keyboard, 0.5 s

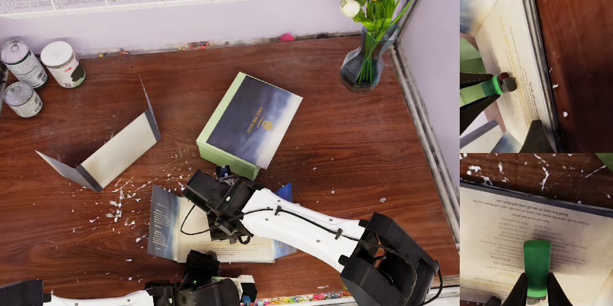R -12 830 222, -5 99 15, 98 2 20, 23. L -58 845 156, 22 70 68, -22 71 -67, 0. Camera 874, -2 90 43, 100 2 0

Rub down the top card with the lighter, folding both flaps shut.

R> d26 r4 w1 l1 x23 L> a1 s1
